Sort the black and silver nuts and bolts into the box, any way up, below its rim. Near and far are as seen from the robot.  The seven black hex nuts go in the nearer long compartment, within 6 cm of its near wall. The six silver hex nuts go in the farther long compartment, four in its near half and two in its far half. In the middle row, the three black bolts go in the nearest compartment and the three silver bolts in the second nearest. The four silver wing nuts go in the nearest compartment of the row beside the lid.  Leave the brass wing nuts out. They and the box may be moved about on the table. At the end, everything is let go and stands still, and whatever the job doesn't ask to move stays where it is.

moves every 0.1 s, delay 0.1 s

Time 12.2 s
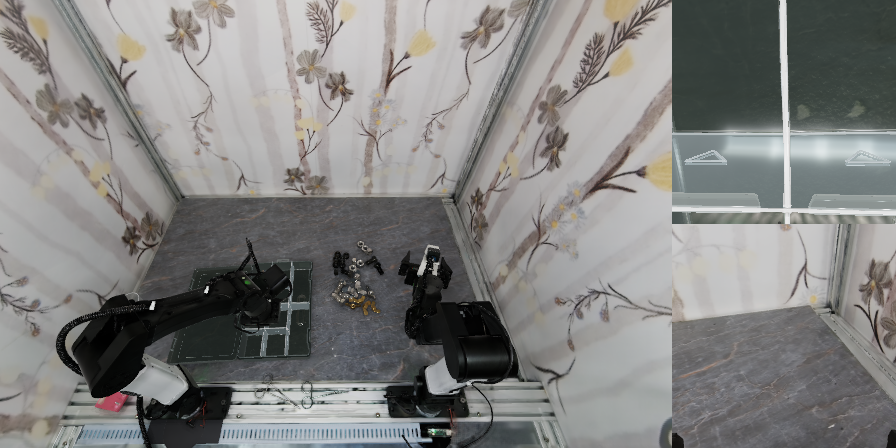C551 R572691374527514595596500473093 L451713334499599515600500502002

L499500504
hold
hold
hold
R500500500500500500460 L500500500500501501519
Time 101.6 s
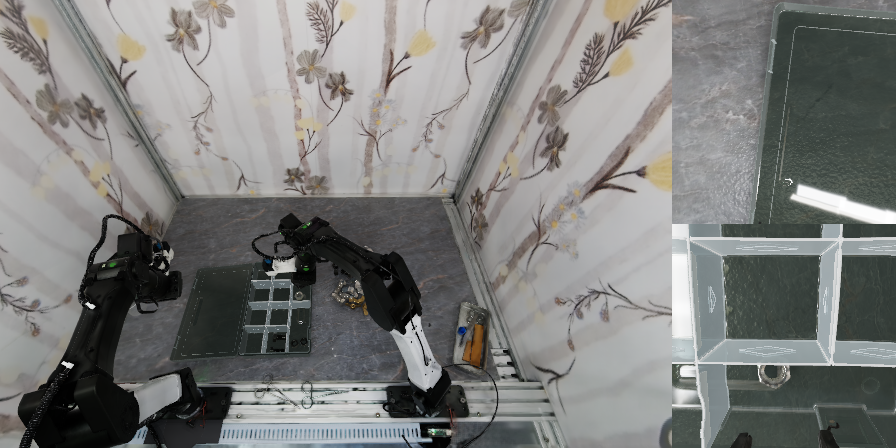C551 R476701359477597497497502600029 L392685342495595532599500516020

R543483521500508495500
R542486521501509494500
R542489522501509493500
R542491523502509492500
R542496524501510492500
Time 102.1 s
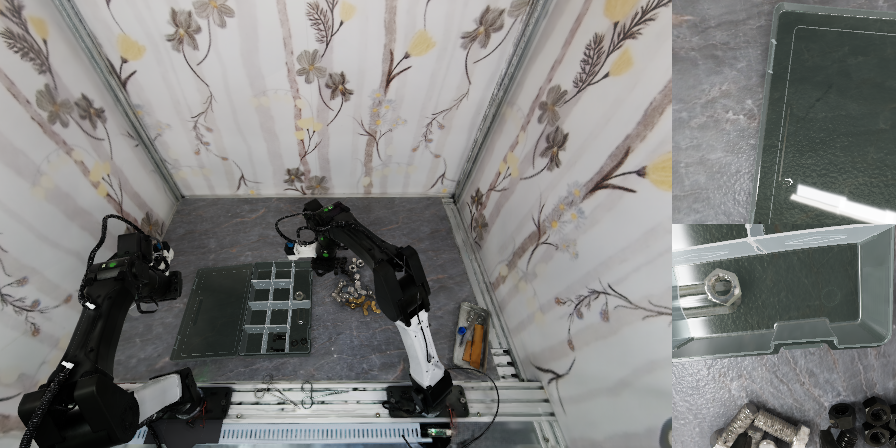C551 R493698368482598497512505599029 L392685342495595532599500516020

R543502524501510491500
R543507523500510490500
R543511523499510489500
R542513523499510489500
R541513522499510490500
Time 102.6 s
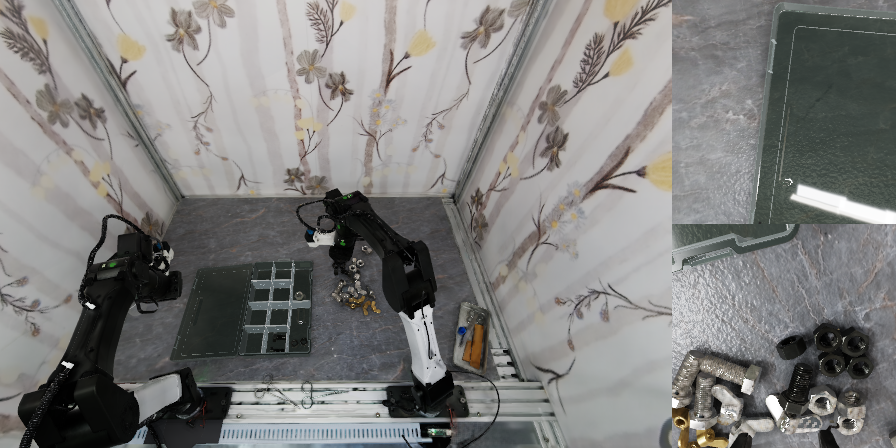C551 R508700378490600499526504597029 L392685342495595532599500516020

R531509515500507492500
R527509513500506493500
R523509511501505494500
R523510512500505494500
R520509510500504495500
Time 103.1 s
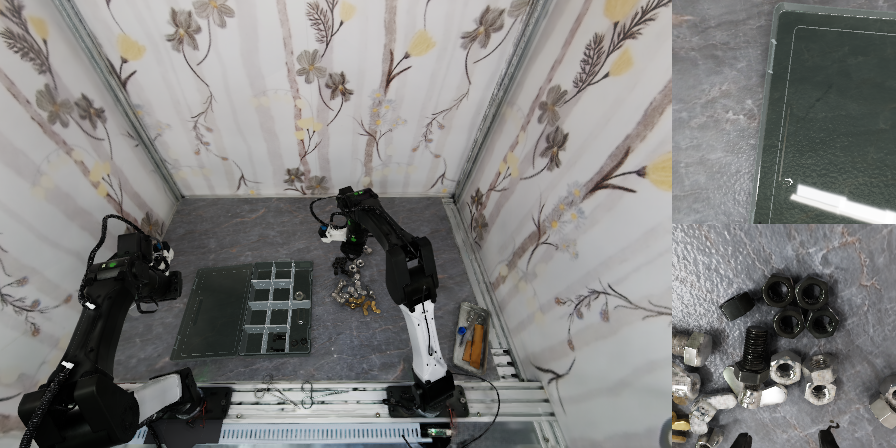C551 R517703382496600498533503594029 L392685342495595532599500516020

R517510510501504495500
R514509508501503496500
R512509508501503496500
R512511507501503496500
R513513506500503496500
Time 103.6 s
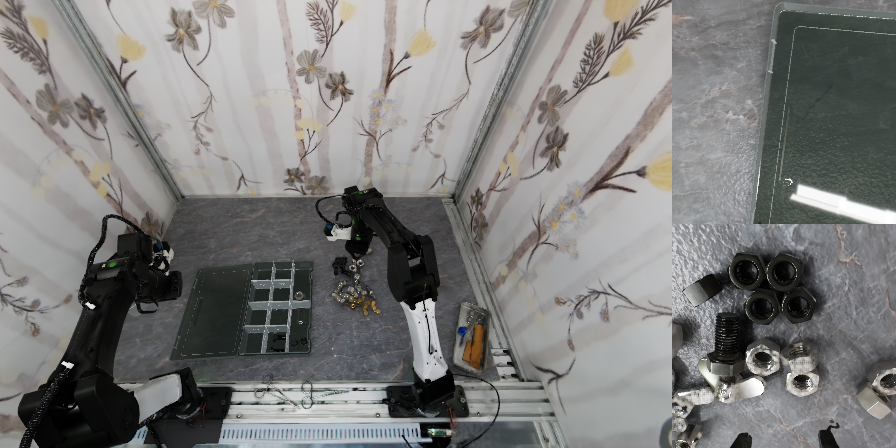C551 R521705384497600499536502593029 L392685342495595532599500516020

R513513506500503496500
R513514505500503495500
R512513503499502495500
R510511501499502496500
R509509500499502496500
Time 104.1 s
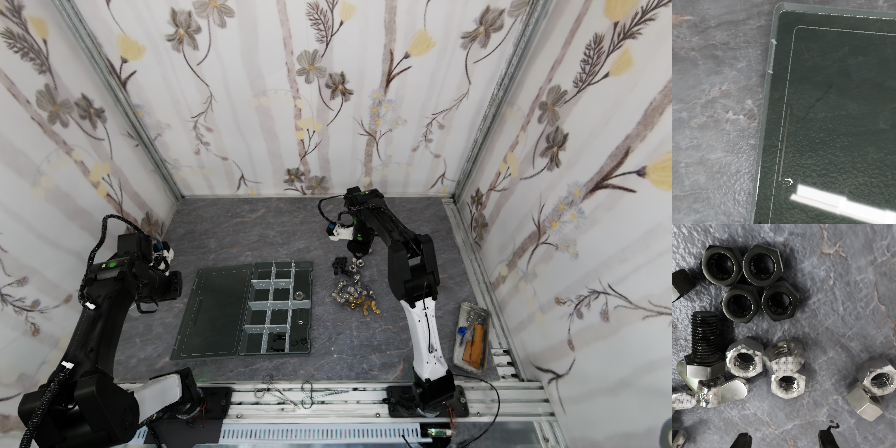C551 R522707386498600500537501593029 L392685342495595532599500516020

R509507500499501497500
R509507500499501497500
R508507500499502497500
R507506500499501497500
R504504500
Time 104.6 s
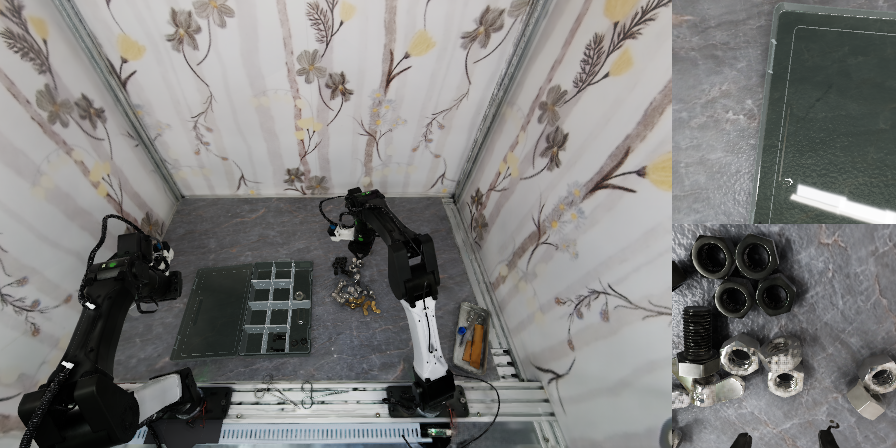C551 R524708386500600499538501593029 L392685342495595532599500516020

R502503500
hold
hold
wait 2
R500506500500494500508
R500512500500488500508
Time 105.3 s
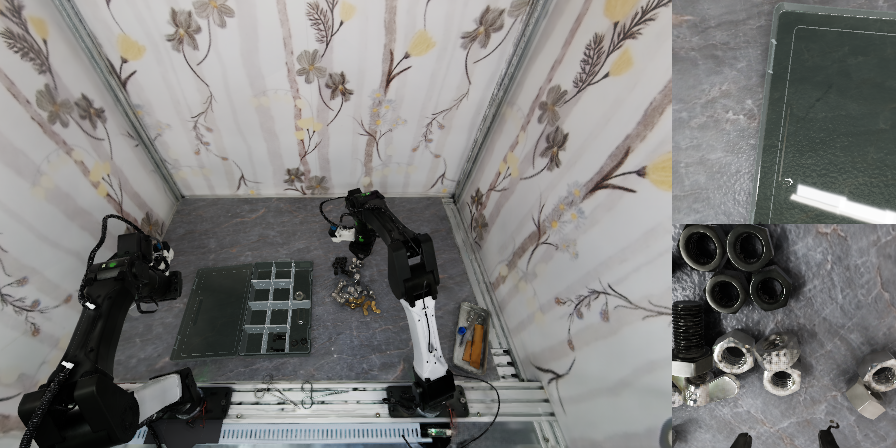C551 R524709386501600499537501593032 L392685342495595532599500516020

R500511500500488500500
R500511502501487500500
R499509503502488501500
R499509503502488501500
R499505503501491501500
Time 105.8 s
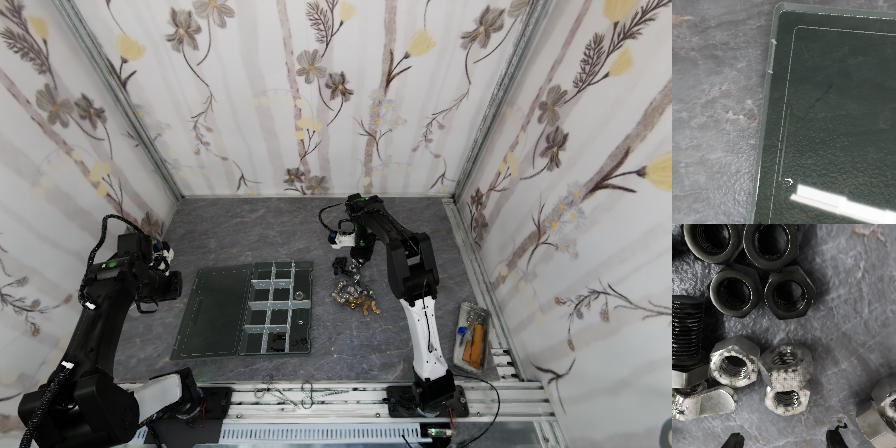C551 R525714385502600498526502596036 L392685342495595532599500516020

R499503504502494501500
R499504503501496501500
R499504502
R499504501
R499505501
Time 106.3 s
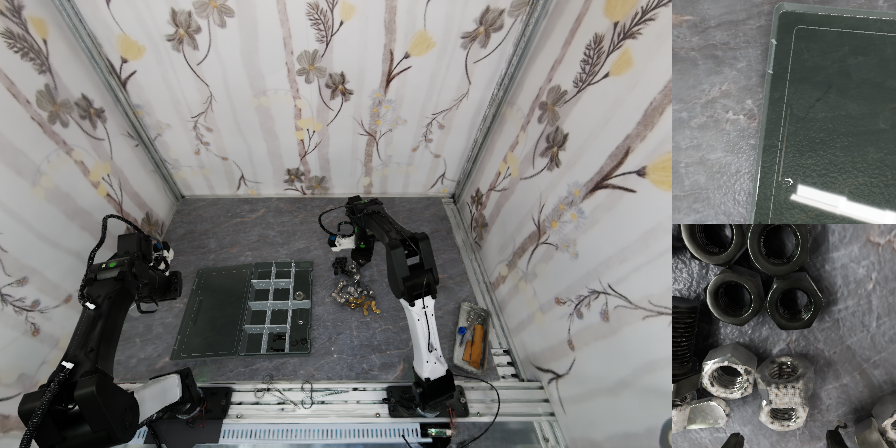C551 R525716386502600499521501598036 L392685342495595532599500516020

R499504500
R499503500
hold
hold
hold
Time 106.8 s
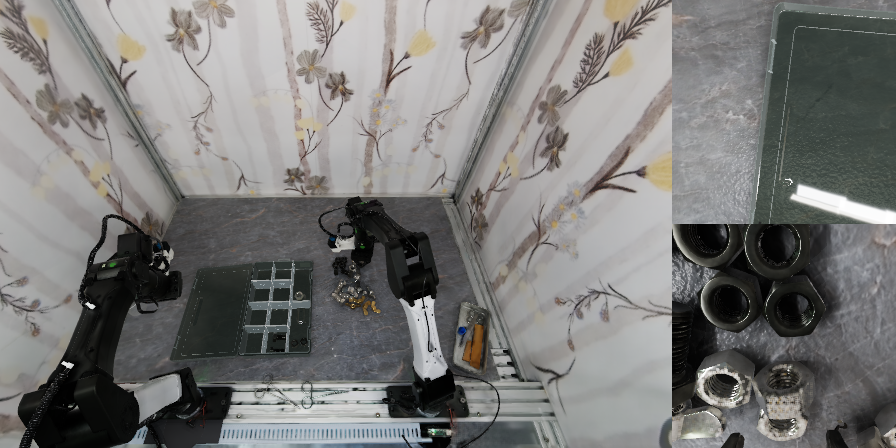C551 R525717386502600499521501598036 L392685342495595532599500516020

hold
R500502500
R500505500
R499508500
R499509500
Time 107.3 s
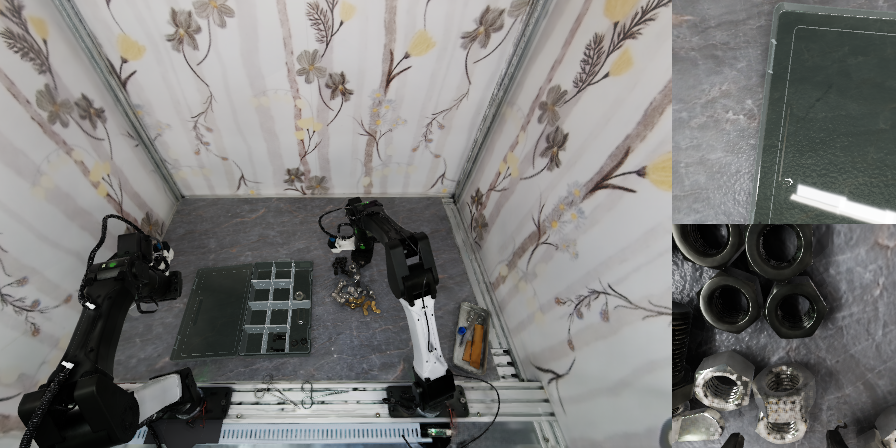C551 R525719386502600499520501598036 L392685342495595532599500516020

R499510500
R499509501
R498506501
R498503502
hold
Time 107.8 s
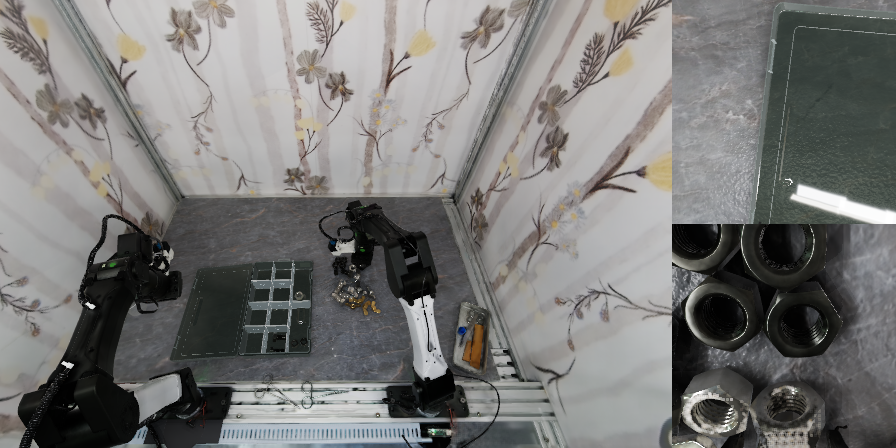C551 R525722386502600498520501598036 L392685342495595532599500516020

hold
hold
hold
R499500500500500500463
R499500500500500500463
R499499500500500500476
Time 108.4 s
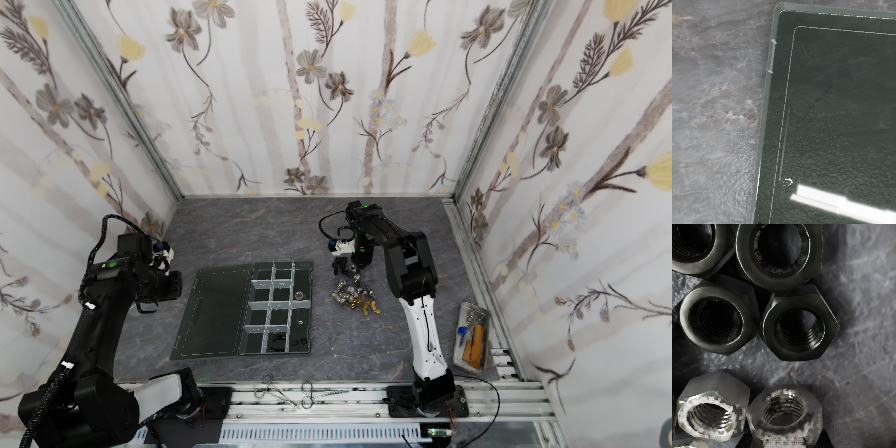C551 R525722386502600499520501598025 L392685342495595532599500516020

R499499500500500500476
R499499500500500500476
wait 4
R499487500
R499474500
R493462496
R489456492501499500490
R481457483500498499490
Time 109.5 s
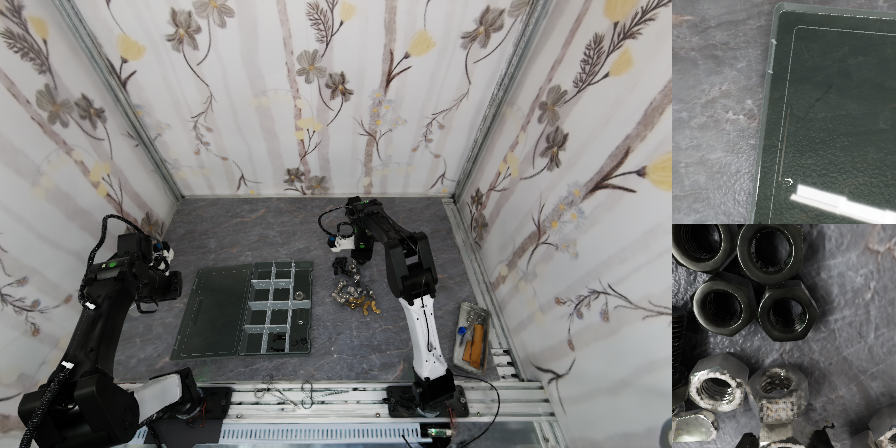C551 R524716387502600499519501598025 L392685342495595532599500516020

R474456478500497498490
R469456476501496498490
R468456476502497498490
R470460475503497497490
R471463474503497497490
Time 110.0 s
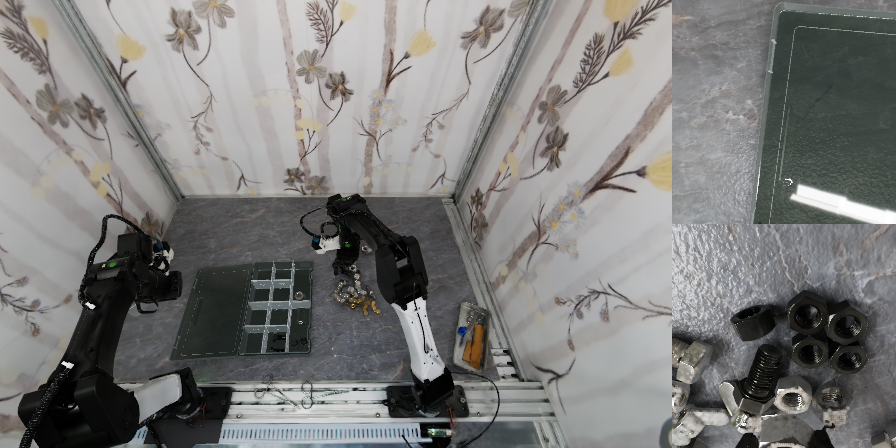C551 R510707379504600495512504599025 L392685342495595532599500516020

R470467474503497497490
R469469475503497497490
R468472475503498497490
R469479475502498497490
R470488474501498496490
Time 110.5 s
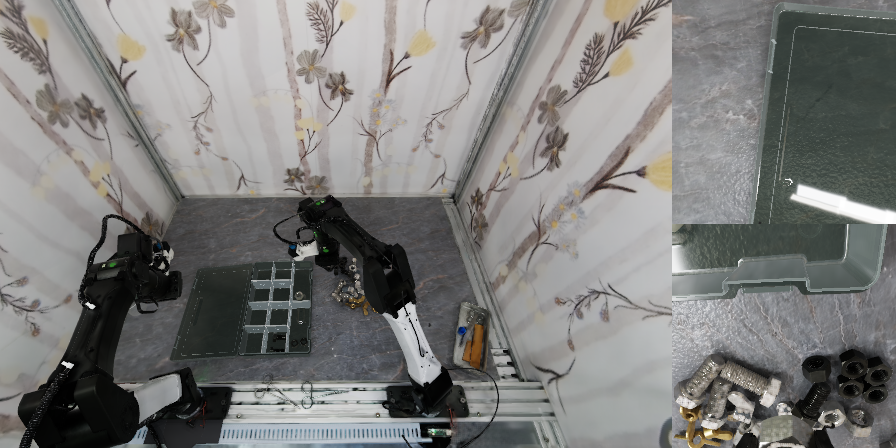C551 R496699370506600498505502600025 L392685342495595532599500516020

R470497474500498496490
R470503474501498496490
R469504475501499497490
R472508479
R475512484502501498490
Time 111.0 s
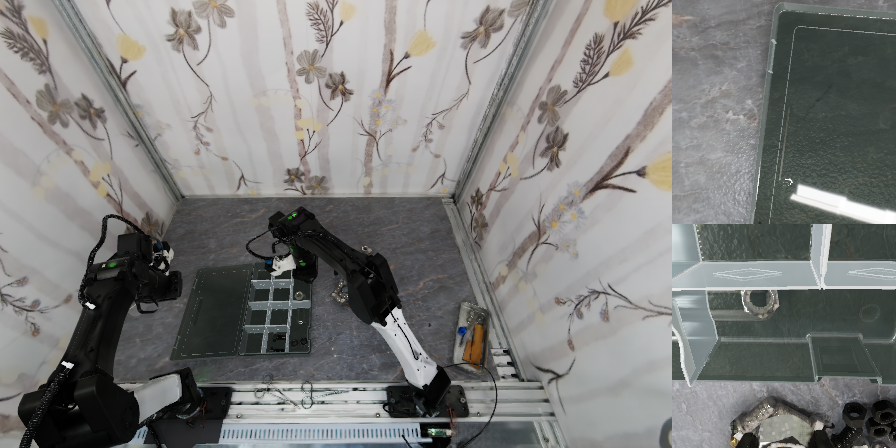C551 R480700358509600498498502600025 L392685342495595532599500516020

R487520492501502497490
R495523499501502498490
R500523504501502498490
R501516504
R500512505
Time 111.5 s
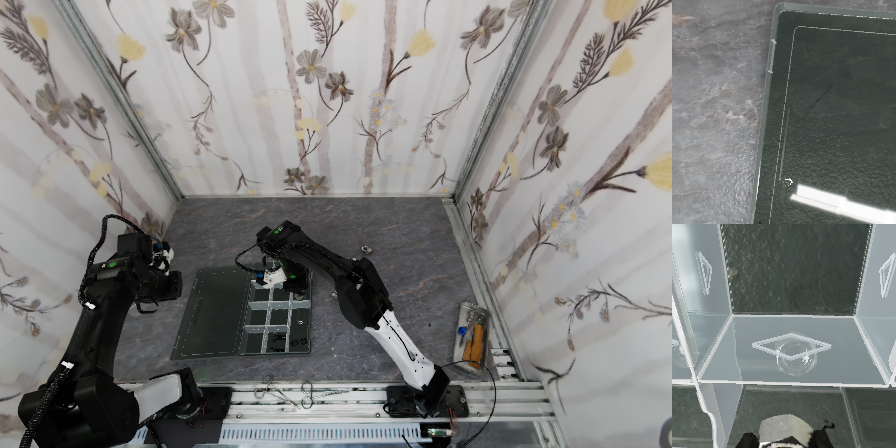C551 R476708354512599496497504600025 L392685342495595532599500516020

R502512504
R504512503
R503509504
R502505505503501501490
R501504506503501501490
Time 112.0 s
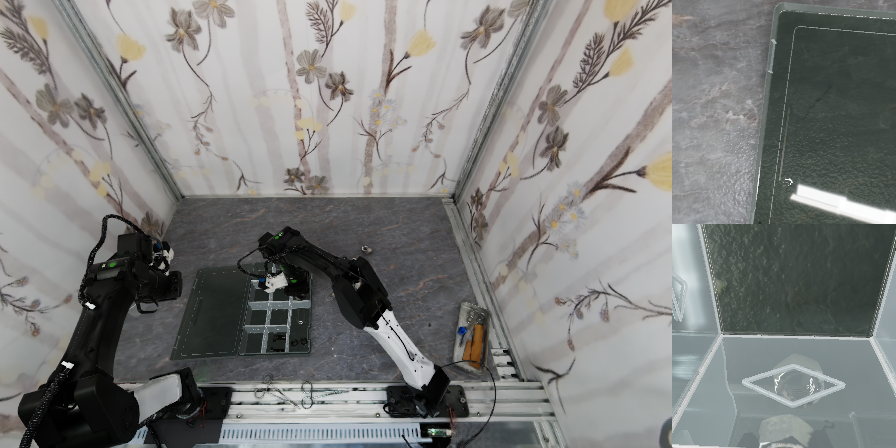C551 R477714354513599495497505600025 L392685342495595532599500516020

R503504505503501501490
R502501505503501501490
R503499504503501500490
R503497505503501500490
R503497505503501500490
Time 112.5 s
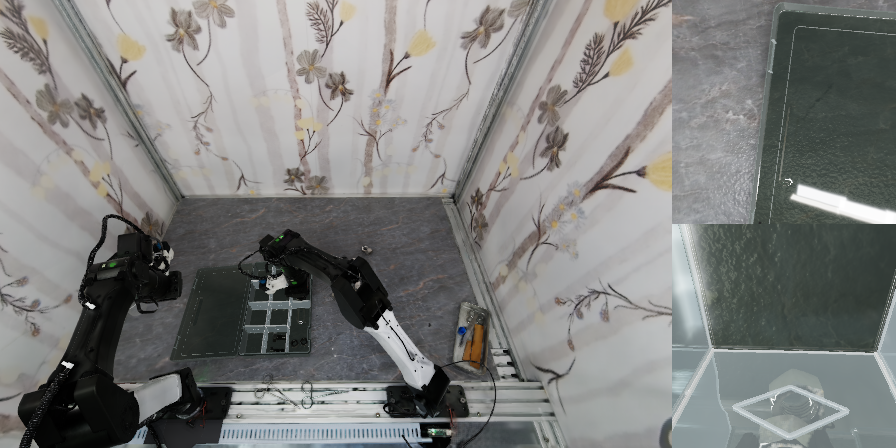C551 R476716354512599495497505600025 L392685342495595532599500516020

R503497505503501500490
R503497504503501500490
R503497504
R503497504
R503497504
R503498504
R502498502
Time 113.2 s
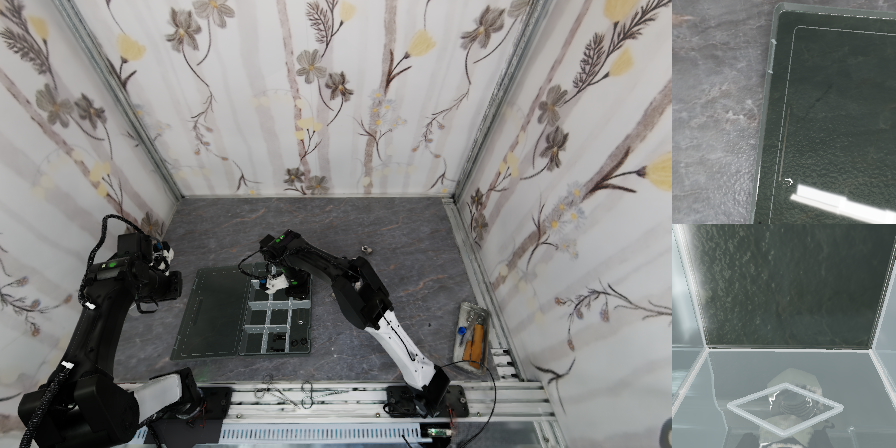C551 R477716355512599497498503600025 L392685342495595532599500516020

R502498501
R501498500
R500498499
R499498498
R499498498
R499498498
R499498498
R499498498
R499498498
R499498498
R499499498499500501514
R499498499499500501505
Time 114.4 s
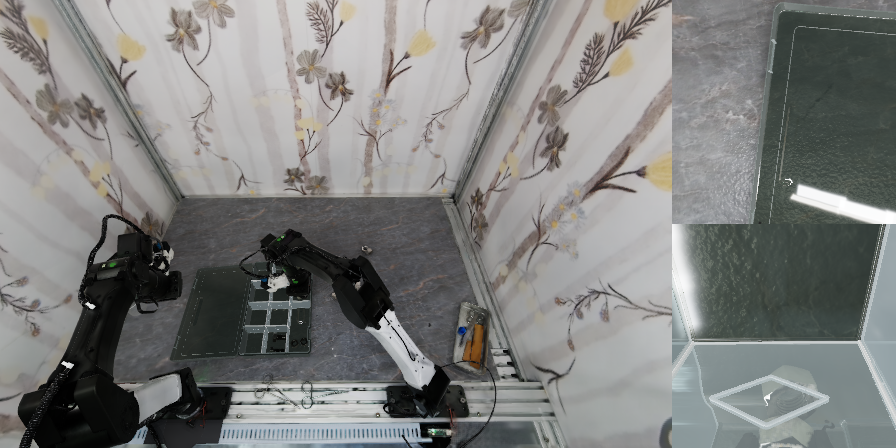C551 R478716356513599498499502600025 L392685342495595532599500516020

R499499498
R499498499
R499499499
hold
hold
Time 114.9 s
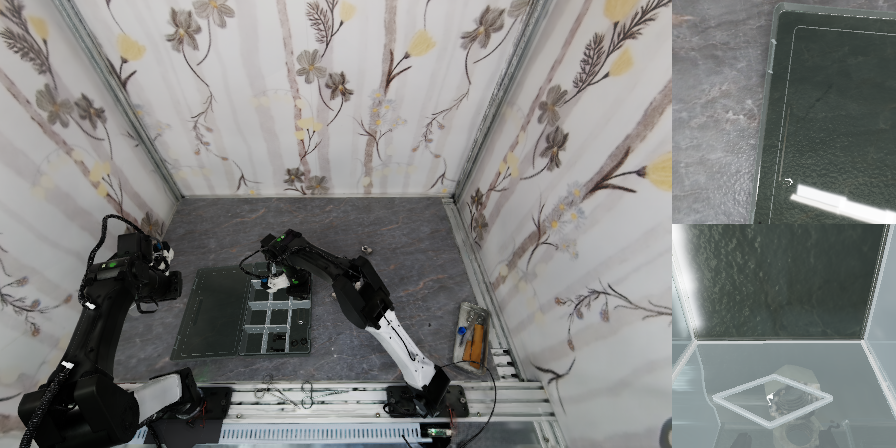C551 R478716355513599498499502600029 L392685342495595532599500516020

R498487500
R497476500
R496464501502500502500
R497459501503500503500
R505464501502503501500
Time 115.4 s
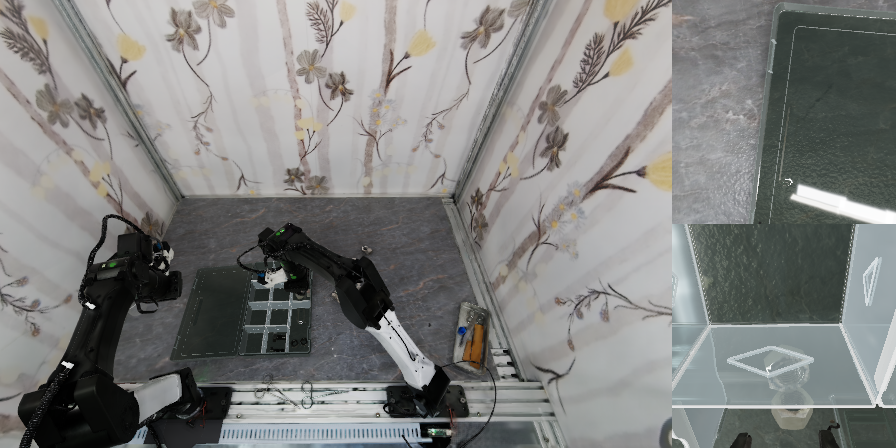C551 R476708356510599499499501600029 L392685342495595532599500516020

R509466503502505501500
R517473510502513501500
R524480516502519501500
R526487519502524501500
R525492519502526500500
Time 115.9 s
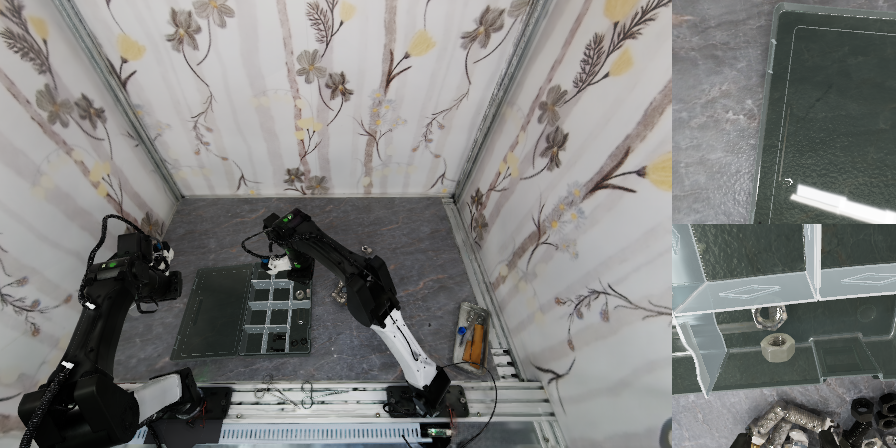C551 R483697361508600501514498599029 L392685342495595532599500516020

R522497516501526500500
R520501514501526500500
R519503514501527500500
R518502515501527500500
R516502516502528501500
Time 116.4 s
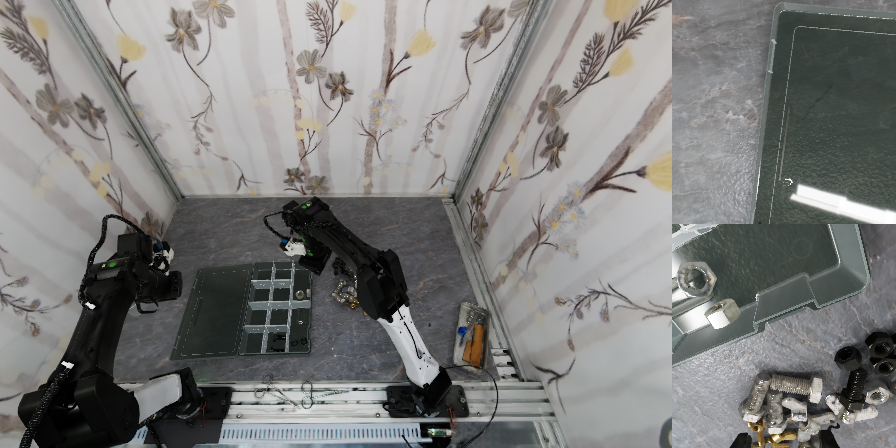C551 R492696366508600499545497589029 L392685342495595532599500516020

R516502516501528501500
R516503515501528501500
R516504516502527501500
R516505516502527501500
R515506516503527501500
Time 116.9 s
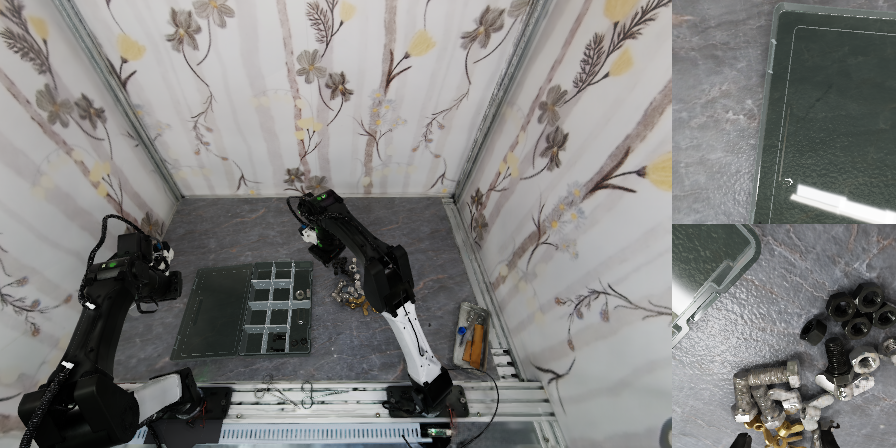C551 R499696371507600497570497571029 L392685342495595532599500516020

R515506517503528501500
R514505518504528502500
R515505519504528502500
R516507520504527502500
R516508521504527502500
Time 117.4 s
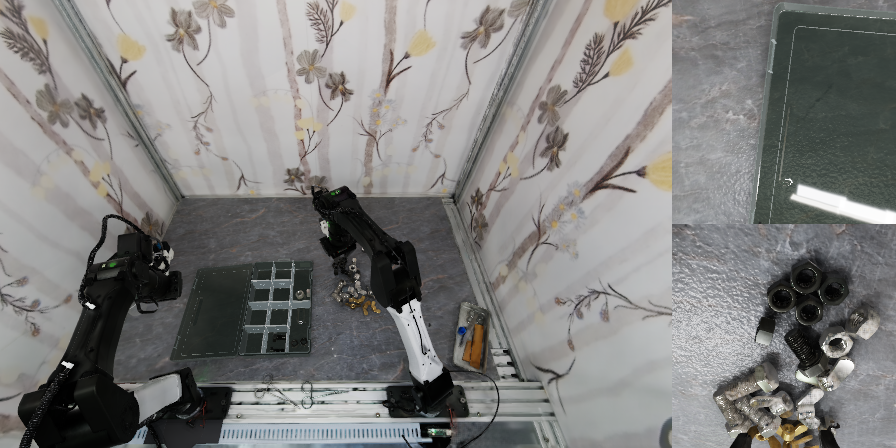C551 R507698376505600495590497543029 L392685342495595532599500516020

R517509521504527502500
R516510521504526502500
R515511519504524501500
R511510518503520501500
R508511515503516501500
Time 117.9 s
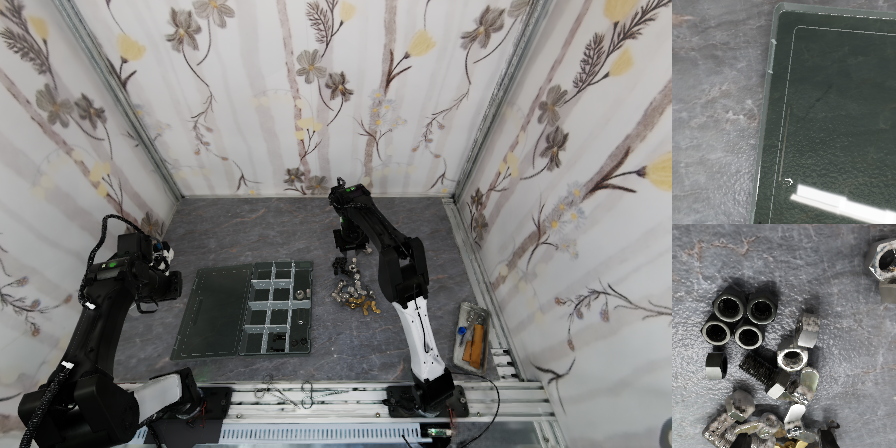C551 R516701382503600496599498510029 L392685342495595532599500516020

R505512513503513501500
R503514512502510500500
R503514511502509500500
R503513511502508500500
R504515510502508500500
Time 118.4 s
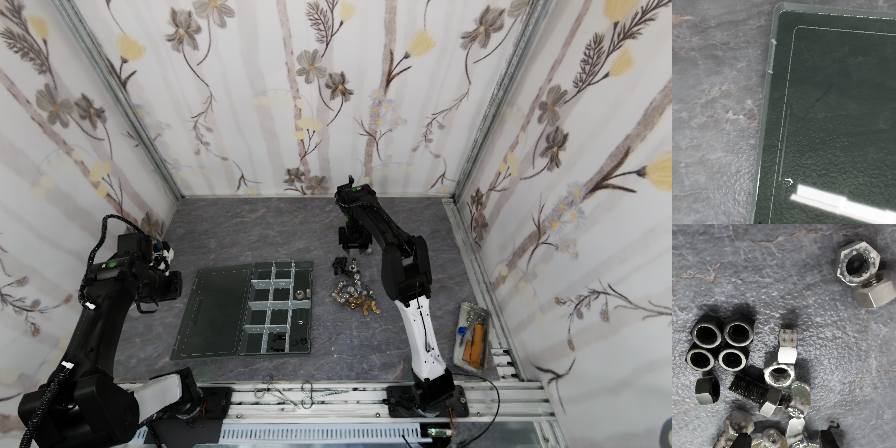C551 R518703384500600497600500498029 L392685342495595532599500516020

R504515509501507499500
R502513509501505499500
R500509508502503499500
R500509508
R500509507
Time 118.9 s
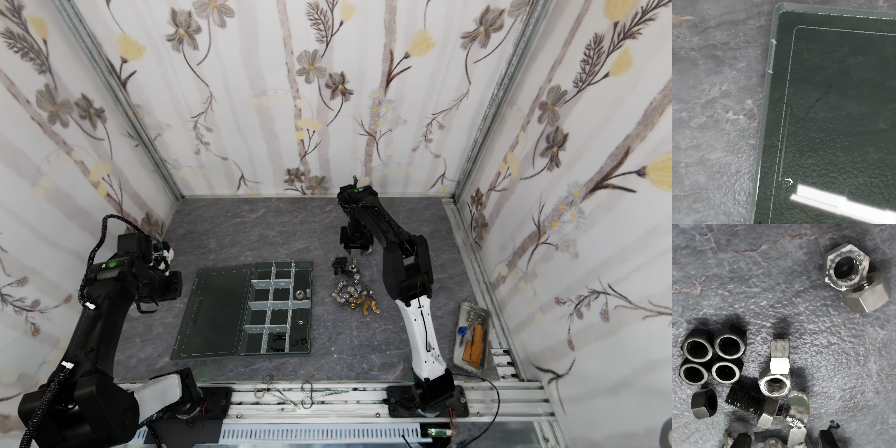C551 R519704385500600497600500492029 L392685342495595532599500516020

R500509507
R501509505
R501509504
R502509502
R502509500
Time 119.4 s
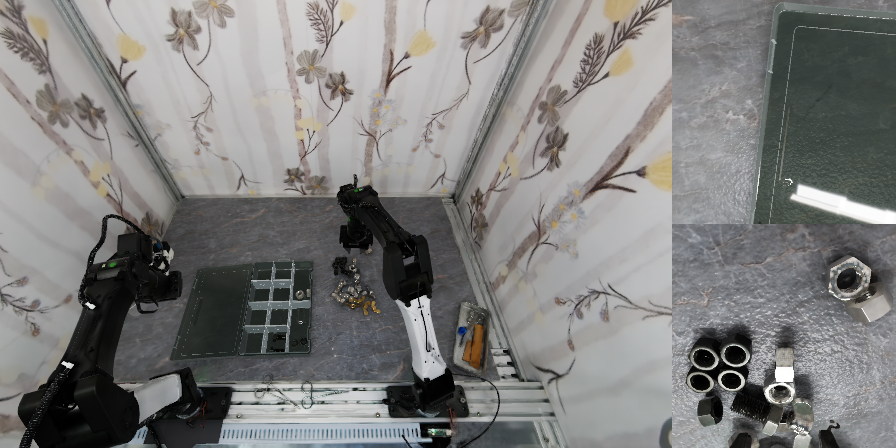C551 R518705386500600499600500491029 L392685342495595532599500516020

R502507500
R502504499
hold
hold
hold
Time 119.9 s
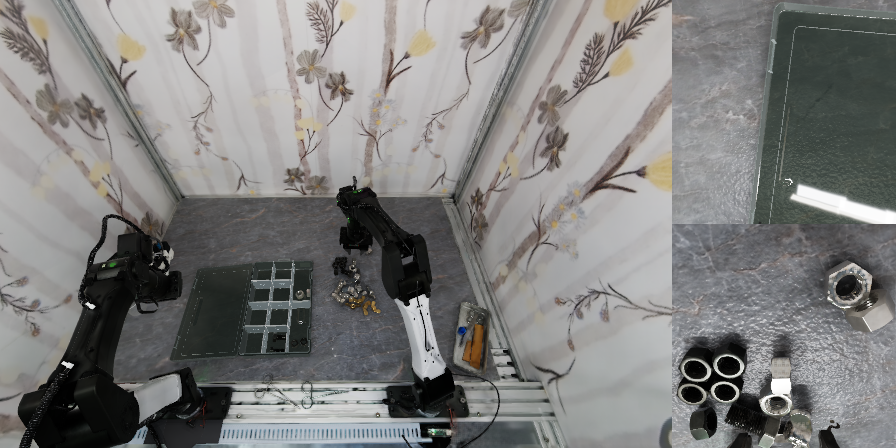C551 R519707387501600498600499491029 L392685342495595532599500516020

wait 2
R499511499
R499520498500501500500
R498522499
R496517503
R495512507504501502500
R495512505503500502500
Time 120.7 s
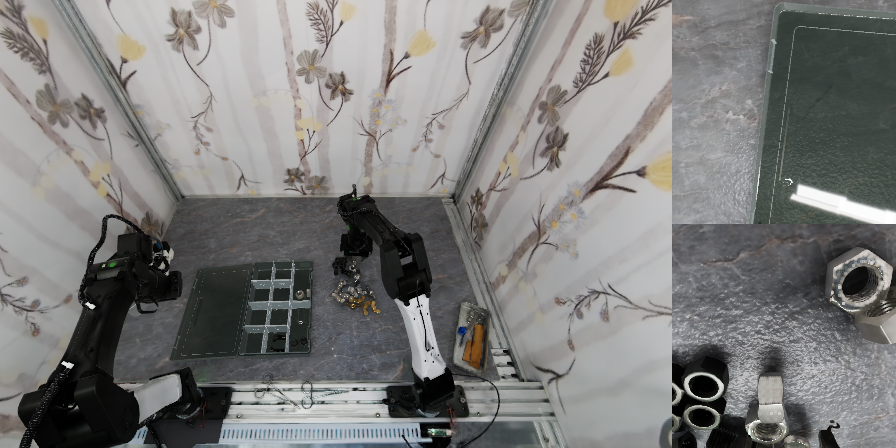C551 R519715385502600496600498490029 L392685342495595532599500516020

R496511504
R496509504
R496506504
R496506502
R496507501
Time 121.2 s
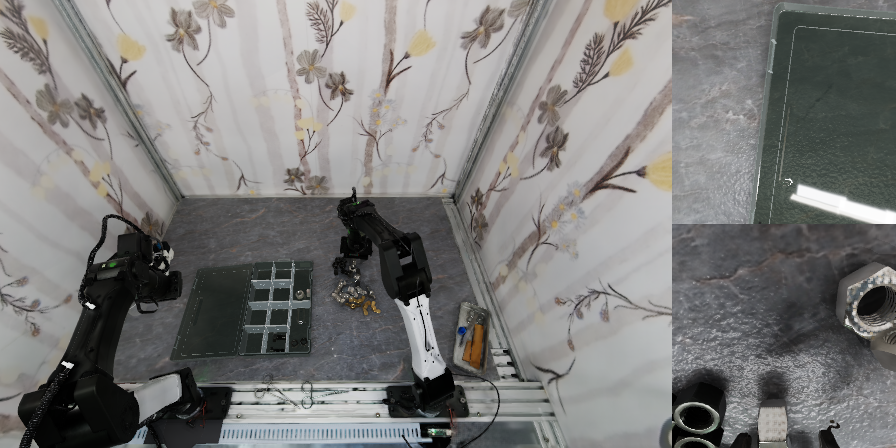C551 R519718386501600498600499490029 L392685342495595532599500516020

R497509500
R497510500
R497507501
R496505501
R496503501
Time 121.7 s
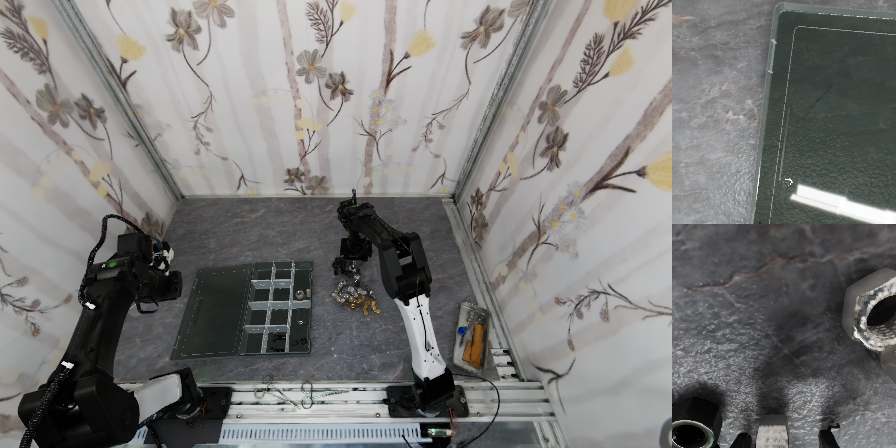C551 R519721386501600498599499490029 L392685342495595532599500516020

R497502500
R497502500
R497502500
R497502499
R497501500
R498500500
hold
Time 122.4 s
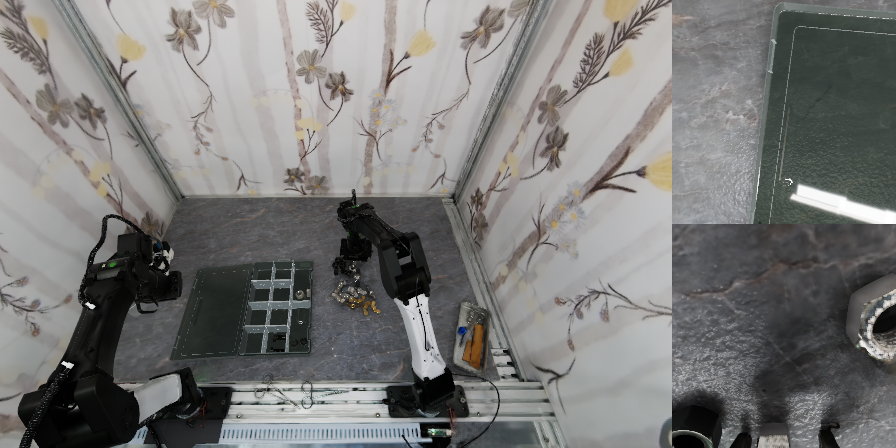C551 R519722386501600498600499490029 L392685342495595532599500516020

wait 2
R499499500500500500470
R499499500500500500470
R500499500500500500488
R500499500500501500488
R500499500500500500488
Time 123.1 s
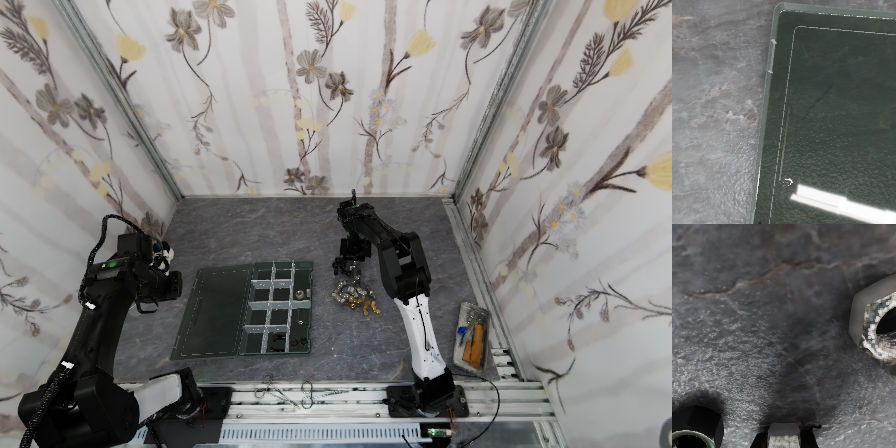C551 R519722386501600498599499490013 L392685342495595532599500516020

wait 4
R500487500
R500475500
R493462499501500501490
R488455497502499502490
R479456492502499504490
R471457488502498506490
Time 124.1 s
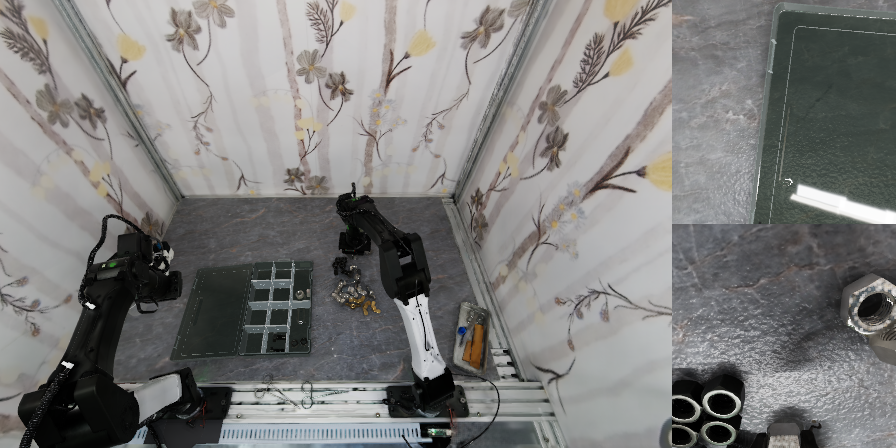C551 R516712387500600499600500490013 L392685342495595532599500516020

R464459486503497508490
R461460486505497509490
R459462487506498510490
R457462489507498511490
R454464491508498512490
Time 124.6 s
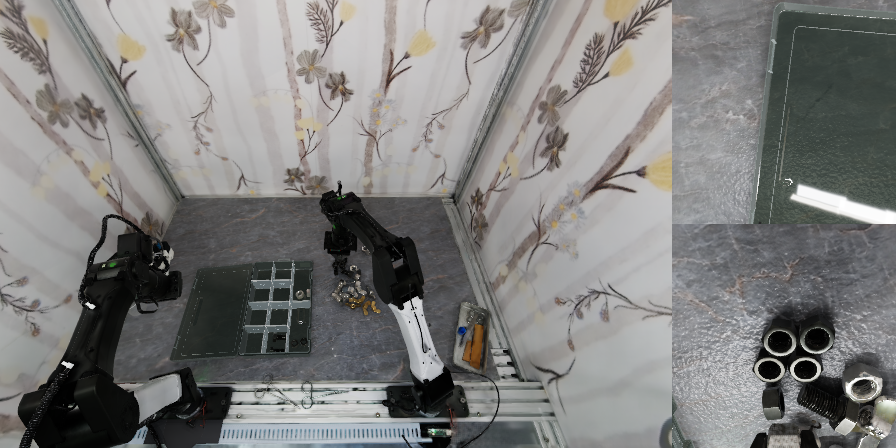C551 R502706382493600499600507495013 L392685342495595532599500516020

R453466492509498512490
R452471492509498512490
R451473494510499513490
R450477496510499513490
R451482497510499513490
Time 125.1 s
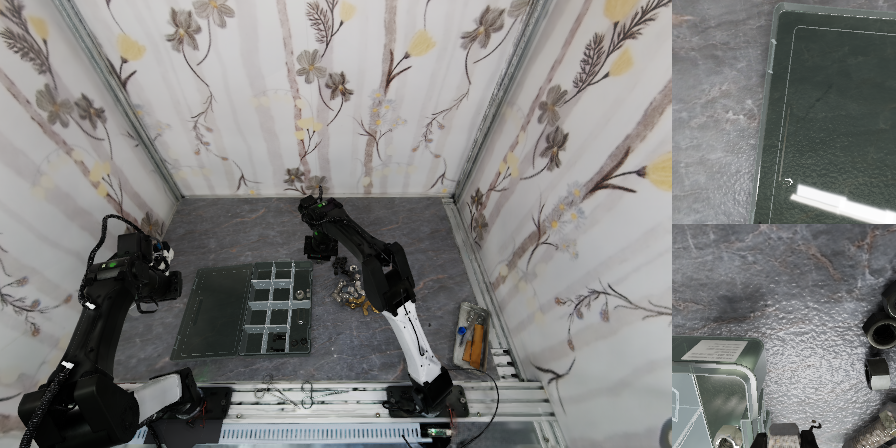C551 R484704376484599502599516499013 L392685342495595532599500516020

R461492498509500510490
R470503500507501508490
R483512503505501506490
R490513507505501505490
R493512508506501505490
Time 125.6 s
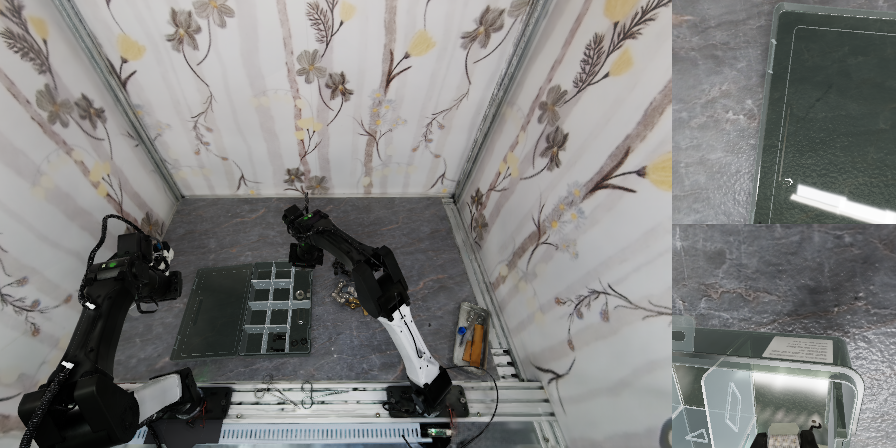C551 R475709374479598505598521501013 L392685342495595532599500516020

R493504508505501505490
R493501508505500505490
R491498509506500505490
R492501506505500504490
R494503504504500503490
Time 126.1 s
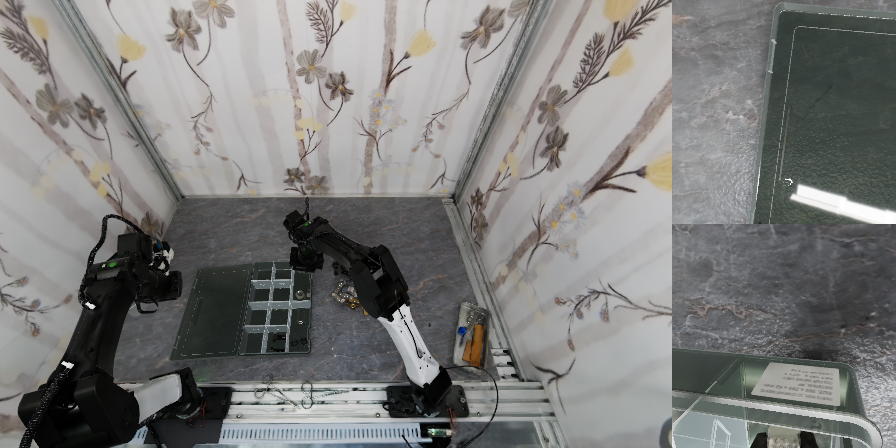C551 R474715374478597507597522500013 L392685342495595532599500516020

R493502504503500503490
R493503504503500503490
R493505504503500502490
R494506503502500502490
R495505502
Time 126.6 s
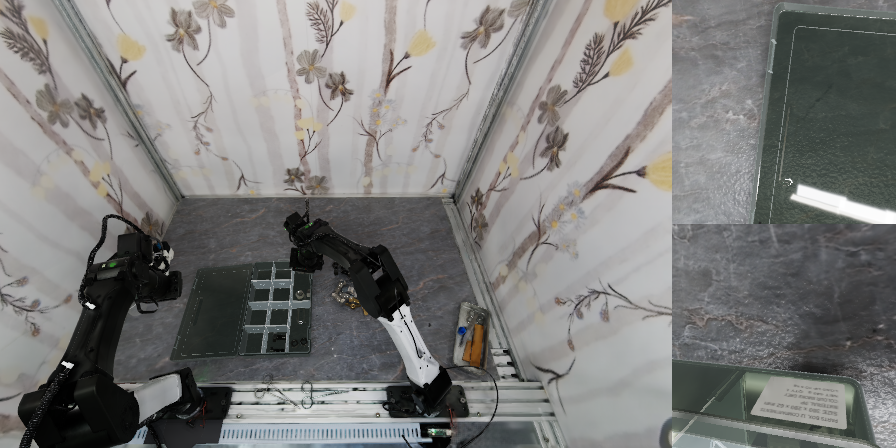C551 R474716375476597509597524500013 L392685342495595532599500516020

R496504501
R496504500
R496504500
R496503500
R497502500
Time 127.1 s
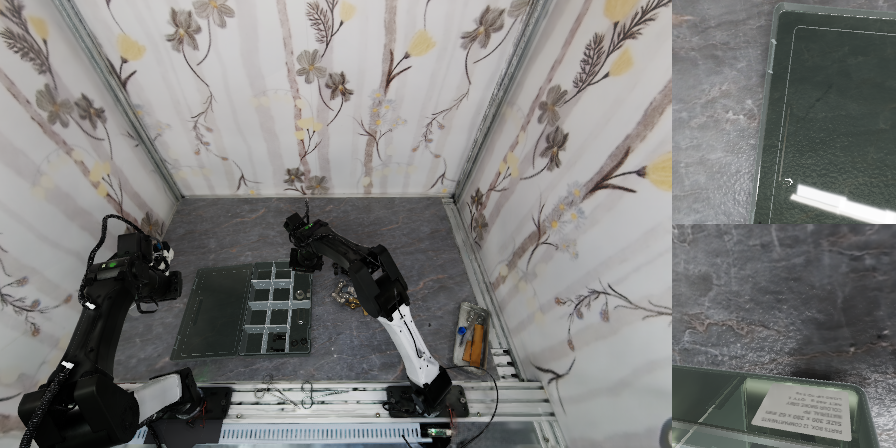C551 R473717376476597509597524500013 L392685342495595532599500516020

R497501500
hold
hold
hold
hold
